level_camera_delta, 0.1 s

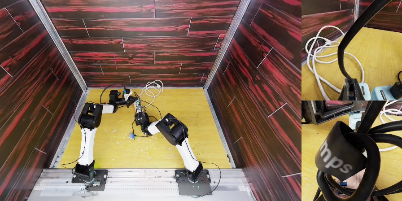R -93 861 550, -26 49 83, 95 -1 30, 48. L -126 797 664, 91 19 38, 39 -3 -92, 9. Camera 891, -1 78 63, 100 1 0

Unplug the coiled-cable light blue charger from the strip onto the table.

R503514495496499497456 L500466501501500500491
